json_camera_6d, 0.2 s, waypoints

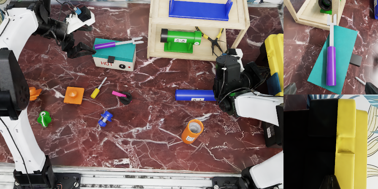R 395 -75 787, 88 -35 32, 15 -44 -88, 0. L -172 -181 822, 75 12 65, 20 90 -40, 93. Camera 822, 1 -41 -91
{"right": {"position": [0.395, -0.075, 0.787], "rotation": [-0.456, -0.824, 0.336, 0.147, -0.442, -0.885], "gripper": 0.000}, "left": {"position": [-0.172, -0.181, 0.822], "rotation": [0.634, -0.428, -0.644, 0.201, 0.896, -0.396], "gripper": 0.093}}

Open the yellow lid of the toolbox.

{"right": {"position": [0.413, -0.095, 0.749], "rotation": [-0.459, -0.846, 0.271, 0.221, -0.404, -0.888], "gripper": 0.000}, "left": {"position": [-0.172, -0.181, 0.822], "rotation": [0.634, -0.428, -0.645, 0.201, 0.896, -0.397], "gripper": 0.093}}
